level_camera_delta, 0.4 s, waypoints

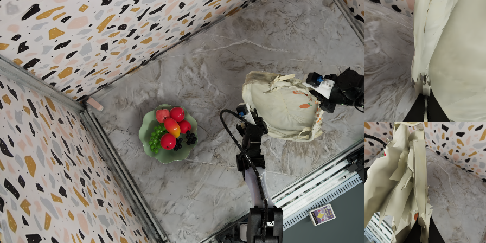R 399 1090 235, -60 76 26, 39 -1 92, 4. L 277 1319 204, 22 51 83, 84 -54 11, 2. Camera 1430, 0 99 13, 100 0 0

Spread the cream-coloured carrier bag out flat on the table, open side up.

R477545518497505503496 L465510466462489518498
